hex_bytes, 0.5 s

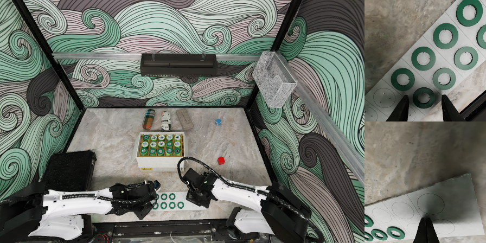R 77 849 242, -17 98 6, 91 18 -38, 0. L -143 841 217, 21 96 20, 73 -2 -68, 39. Camera 865, 2 76 65, 100 -2 0

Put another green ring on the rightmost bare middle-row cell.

800800800800800800FFF7F380E8208017DD81794E
